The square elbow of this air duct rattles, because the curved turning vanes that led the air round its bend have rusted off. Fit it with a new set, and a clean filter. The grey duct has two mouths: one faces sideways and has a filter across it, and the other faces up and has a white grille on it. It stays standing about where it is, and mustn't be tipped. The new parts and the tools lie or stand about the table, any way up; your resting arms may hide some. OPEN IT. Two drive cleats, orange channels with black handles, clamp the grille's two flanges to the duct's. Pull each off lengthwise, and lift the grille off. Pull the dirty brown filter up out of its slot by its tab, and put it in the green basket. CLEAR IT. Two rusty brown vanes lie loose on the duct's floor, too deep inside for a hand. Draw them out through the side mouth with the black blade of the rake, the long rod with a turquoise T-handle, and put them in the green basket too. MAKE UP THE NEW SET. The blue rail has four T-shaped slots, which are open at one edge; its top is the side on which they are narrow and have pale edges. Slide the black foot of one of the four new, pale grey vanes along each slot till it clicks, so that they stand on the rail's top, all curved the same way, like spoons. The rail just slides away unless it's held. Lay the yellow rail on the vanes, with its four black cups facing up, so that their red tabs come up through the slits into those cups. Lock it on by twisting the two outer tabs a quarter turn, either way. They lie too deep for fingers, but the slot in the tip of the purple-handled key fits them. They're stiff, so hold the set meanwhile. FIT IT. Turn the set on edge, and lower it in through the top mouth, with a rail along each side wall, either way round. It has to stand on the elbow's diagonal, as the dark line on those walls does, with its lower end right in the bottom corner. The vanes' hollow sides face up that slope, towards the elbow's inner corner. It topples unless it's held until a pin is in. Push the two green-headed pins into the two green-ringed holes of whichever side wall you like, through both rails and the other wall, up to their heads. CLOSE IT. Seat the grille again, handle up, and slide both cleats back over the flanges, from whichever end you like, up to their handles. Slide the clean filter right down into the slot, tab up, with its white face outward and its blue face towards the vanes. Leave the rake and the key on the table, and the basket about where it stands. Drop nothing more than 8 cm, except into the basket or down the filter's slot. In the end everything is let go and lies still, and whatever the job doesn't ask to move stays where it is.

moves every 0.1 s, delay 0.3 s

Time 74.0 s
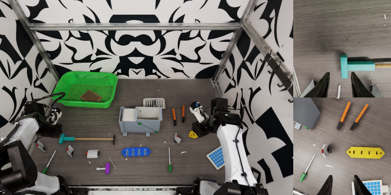C552 R558681345482591538590500543032 L380708349496597526600506493034

L505501480494496496500
L505502479494496496500
L504503479494496496500
L504501481495496496500
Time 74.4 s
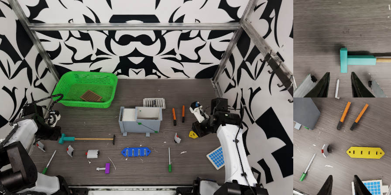C552 R558681345482591538590500543032 L380709345498598522600503496034

L504500485496497497500
L505499487497498497500
L505498488497498497500
L505498488497498497500
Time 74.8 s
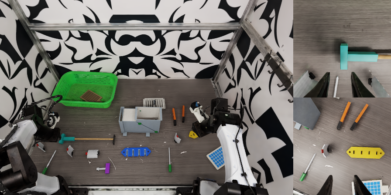C552 R558681345482591538590500543032 L380710343499598519600502497034

L505498488497498497500
L504498490498498498500
L503498493
L502499497
hold
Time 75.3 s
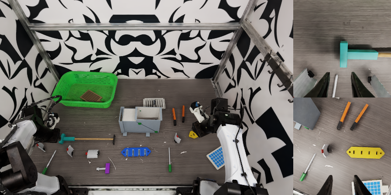C552 R558681345482591538590500543032 L380710341500598518600501499034

hold
hold
hold
L501508503501501500500
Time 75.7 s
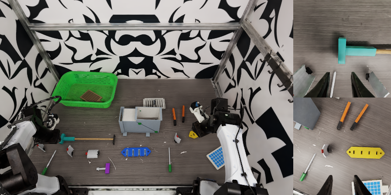C552 R558681345482591538590500543032 L381709340501599517600499500034

L502515505501502500500
L502514505
L501515508
L500516510501502500500
L501518509
L501515508
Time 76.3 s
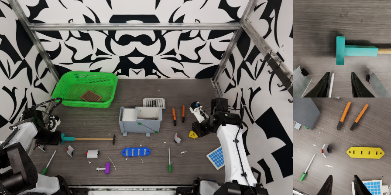C552 R558681345482591538590500543032 L381712339501599517600499500034

L501513507
L501512507
L501513506
L502514506
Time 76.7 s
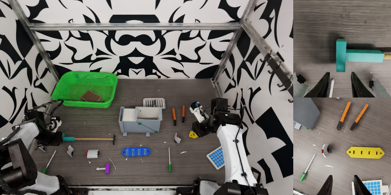C552 R558681345482591538590500543032 L381716340502599517600498500034

L502512506
L502509506
L502506506
L502505505
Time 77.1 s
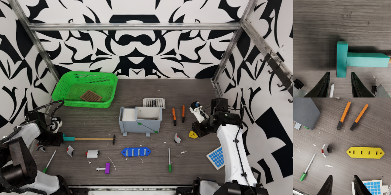C552 R558681345482591538590500543032 L381719340502599517600499500034

L502505504
L502505504
L502504503
L501502502
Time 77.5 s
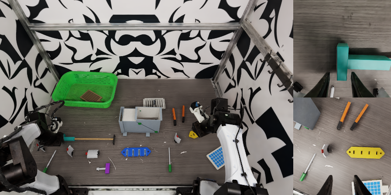C552 R558681345482591538590500543032 L381720341501598518600499500034

hold
hold
hold
hold
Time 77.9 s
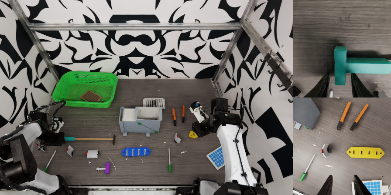C552 R558681345482591538590500543032 L381721342502598517600499498034

L500500500500501500467
L500500500500501500467
L500500500500501500486
L499500499500500500486
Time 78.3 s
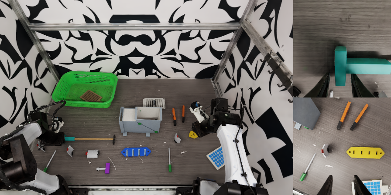C552 R558681345482591538590500543032 L381721342502598517600499498015

L499500499500500500486
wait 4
L499487503
L497474507
L498470522500501502490
L498470536501500503490
L501479533501499503490
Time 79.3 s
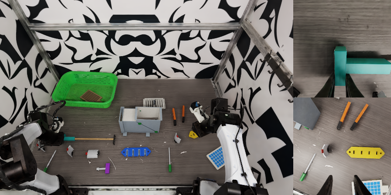C552 R558681345482591538590500543032 L382720342503599516600497498015

L502488529499497502490
L501491523498496502490
L500490526499496502490
L499489525500496503490
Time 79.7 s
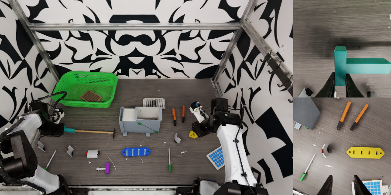C552 R558681345482591538590500543032 L382713352501598519600500495015

L498490518501496502490
L498491515500496502490
L498492513500497502490
L499491514500497502490
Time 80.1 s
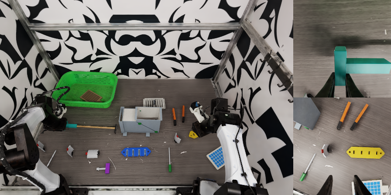C552 R558681345482591538590500543032 L383712359500598517600501495015

L499491514501497502490
L498491514501497502490
L498492514501497502490
L498492513501497501490
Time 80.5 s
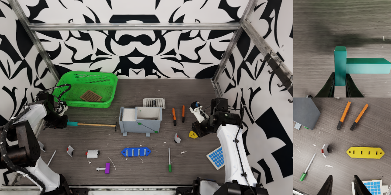C552 R558681345482591538590500543032 L383712362499599516600502496015

L498492510501497501490
L498492507501497501490
L498493505501498501490
L498493505
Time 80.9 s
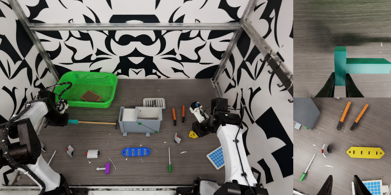C552 R558681345482591538590500543032 L383711365499599516600502496015

L498493506
L498493506501498501490
L499494505
L499497503
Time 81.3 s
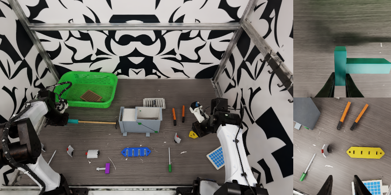C552 R558681345482591538590500543032 L383711365499599516600502496015

hold
hold
hold
hold
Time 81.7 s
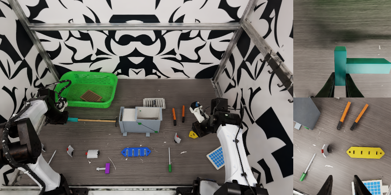C552 R558681345482591538590500543032 L383709366498598517600502498015

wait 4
L507499500501500500490
L513499500502501499490
L519498499503501499490
L521498498503501499490
L522497496503500499490
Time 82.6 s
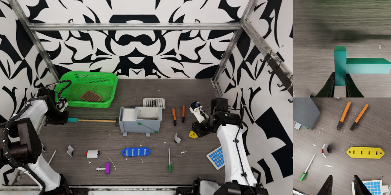C552 R558681345482591538590500543032 L384709366498599516600502498015

L521495497503500500490
L526494498504499500490
L531495497503499500490
L538495496503498500490
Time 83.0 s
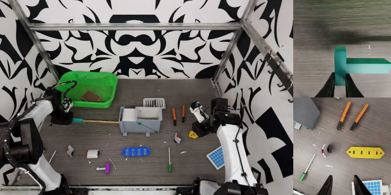C552 R558681345482591538590500543032 L390710366499599516600502496015

L541495496503498500490
L532495496503497500490
L531495496503496500490
L532496496502496500490
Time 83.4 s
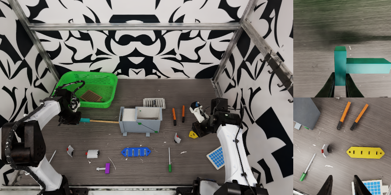C552 R558681345482591538590500543032 L404710366500599517600501493015

L527496497502496500490
L532496497502497500490
L533496498502496500490
L527496499502496501490
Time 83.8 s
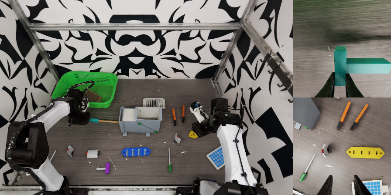C552 R558681345482591538590500543032 L414710366500599517600501493015

L532496500502497500490
L533497500502496501490
L527499500501497501490
L524500499500497501490
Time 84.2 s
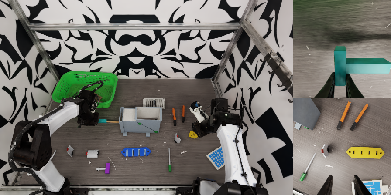C552 R558681345482591538590500543032 L425709365500598518600501493015

L518500500500496501490
L515500500500497501490
L513501499
L511501499
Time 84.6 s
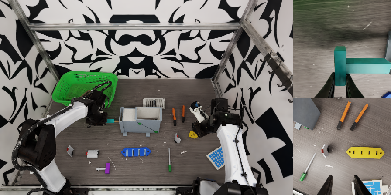C552 R558681345482591538590500543032 L436709365501598519600501494015

L509501500
L507504501
L504507501
L501511501
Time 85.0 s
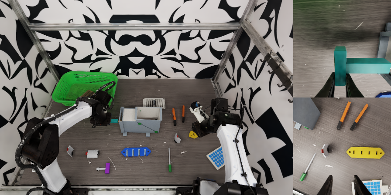C552 R558681345482591538590500543032 L442709365500598519600500495015

L499512502
L498511502
L498512500
L498514498
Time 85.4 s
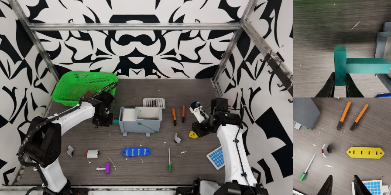C552 R558681345482591538590500543032 L443710365500598518600501496015

L498515498
L498515497
L498515497
L498514497
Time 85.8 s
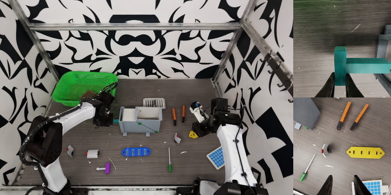C552 R558681345482591538590500543032 L443712365500598519600501496015

L498512497
L498510497
L498508497
L498508497
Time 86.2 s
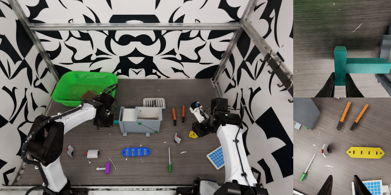C552 R558681345482591538590500543032 L443715366500598519600501496015

L498508497
L498508497
L498506497
L499503498
L498502498
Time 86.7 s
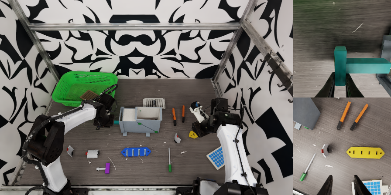C552 R558681345482591538590500543032 L443715365500598520600501496015

L498502498
L498502498
L498501498
L498501498
L498501498
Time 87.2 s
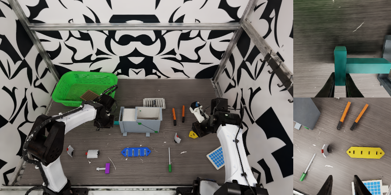C552 R558681345482591538590500543032 L443716365500598520600501497015

L498501498
L498500498
L498500498
L498500498
hold
L493500500
L488499501
L482499501
L478498500
L469497500
L462495500
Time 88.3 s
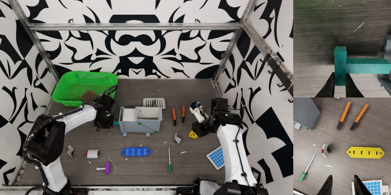C552 R558681345482591538590500543032 L443717365501598520600500497015

L458494501501500503490
L458493502501500503490
L459492503502501503490
L459492504502501503490
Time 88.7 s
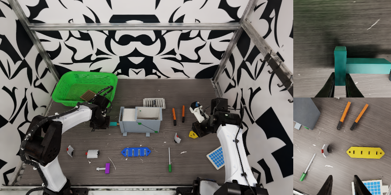C552 R558681345482591538590500543032 L436718365502598518600499497015

L459492503502501503490
L459493503502501503490
L459493503502501502490
L459493503502501502490
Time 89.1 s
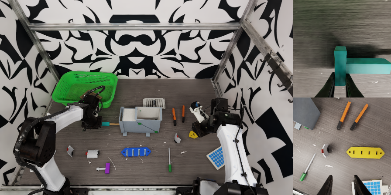C552 R558681345482591538590500543032 L424718365501598517600499498015

L459492503503501503490
L460492503503501503490
L460492503503502503490
L459492504503502503490
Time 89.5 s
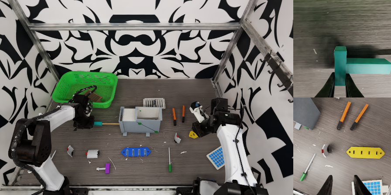C552 R558681345482591538590500543032 L415719365502599517600499498015

L459492504503502503490
L459492504503501503490
L459492504503501503490
L459492505503502503490
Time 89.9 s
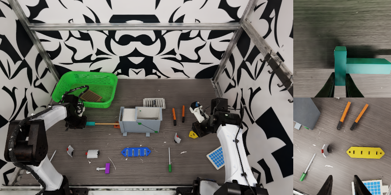C552 R558681345482591538590500543032 L404719365502598517600499498015

L459494506503502503490
L459496508503502503490
L459496510503502503490
L459496510503502503490
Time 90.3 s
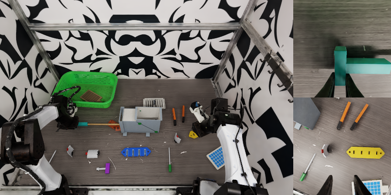C552 R558681345482591538590500543032 L394719364502598517600499498015

L462491512504502502490
L463488511504501502490
L473488511503501502490
L482481510503501502490
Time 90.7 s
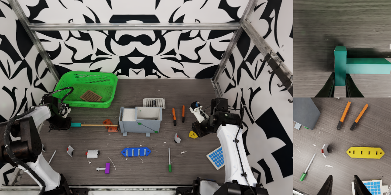C552 R558681345482591538590500543032 L384720363501599516600499498015

L490474510503501501490
L492468509504501501490
L494464510505500500490
L496469509506500498490
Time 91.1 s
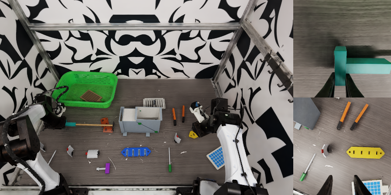C552 R558681345482591538590500543032 L378718364500599516600501497015

L497473510507500498490
L498477510507500498490
L497477511508499498490
L497477513509499498490
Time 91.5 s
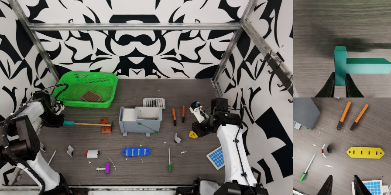C552 R558681345482591538590500543032 L376714363498599513600503496015

L497477514509499498490
L497480513509499499490
L499487509506500498490
L502496504503500498490
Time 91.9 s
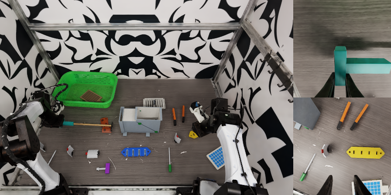C552 R558681345482591538590500543032 L376713363498599513600503496015

L502501502
L502502501
L501502501
hold
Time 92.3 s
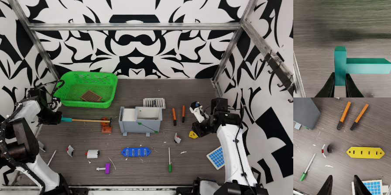C552 R558681345482591538590500543032 L375708366498598519600502497015

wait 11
L500502499
L498504488498501498490
L495506477496502496490
L493510464497506495490
L494512456498509495490
L498508458500511496490
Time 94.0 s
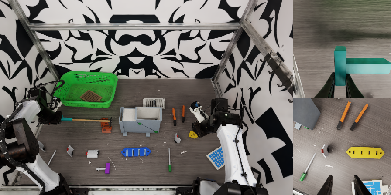C552 R558681345482591538590500543032 L375708365499598519600502497015

L501499476503510498490
L500500487504508499490
L499505490504506500490
L498509487502504500490
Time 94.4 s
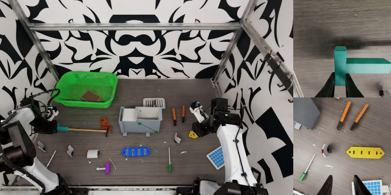C552 R558681345482591538590500543032 L372713352504599515600497491015

L498508487502503500490
L498504491503503500490
L500501494503502500490
L501501495
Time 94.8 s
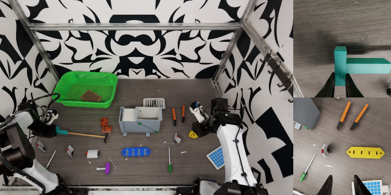C552 R558681345482591538590500543032 L371717350505599515599497487015

L503502496
L503504496
L503505495
L503503495
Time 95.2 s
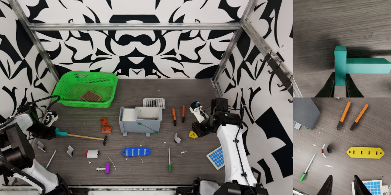C552 R558681345482591538590500543032 L370718349504599517599499485015

L503502495
L502501494
L502501494
L502501494
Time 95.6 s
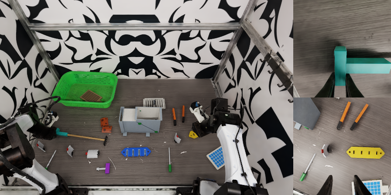C552 R558681345482591538590500543032 L370719350504598518599499485015

L502501494
L502501495
L501499497
L500497499
L500497500
